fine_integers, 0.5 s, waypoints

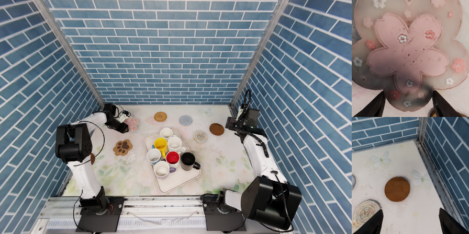R 380 -417 221, 72 -21 -67, -28 -96 0, 74. L 457 312 45, 28 -14 -95, -43 -91 1, 66. Camera -56 -60 801, 64 -1 -77, -1 -100 1
37966,-41665,22059,27391,-3929,12289,7378,45730,31208,4497,29543,-6564,4647,6570

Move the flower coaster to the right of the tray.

37979,-41669,22074,27388,-3929,12294,7350,40051,17488,14690,28619,-8235,5171,6158
